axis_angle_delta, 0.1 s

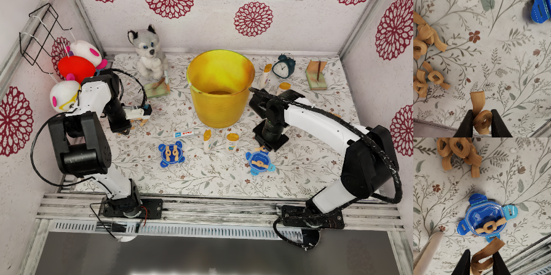R 212 -143 101, -1 0 -100, -72 -70 0, 22. L 262 365 90, -1 1 -100, -91 -42 1, 19. Camera -190 34 873, 49 3 -87, 5 -100 -1

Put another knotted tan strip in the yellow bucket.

right position: -0.1 -0.1 0.5; rotation: 0.77 -0.64 0.07 0.6; gripper: 1.0
left position: 0.0 -0.1 0.8; rotation: -0.41 -0.91 0.03 0.9; gripper: 0.6
